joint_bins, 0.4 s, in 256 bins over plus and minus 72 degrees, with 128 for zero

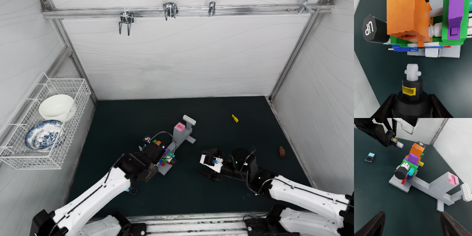R joints 44 61 27 12 -15 -29, 220 -30 169, 46 80 -37, 87 -33 37, 75. L joints -41 63 51 -56 -28 10, 230 211 154, 55 13 -82, -55 -68 -48, 48. Camera -129 82 875, 64 -2 -77, -4 -100 -1

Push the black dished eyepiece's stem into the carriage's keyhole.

128 128 128 128 128 128 215 128 129 128 130 128 130 99
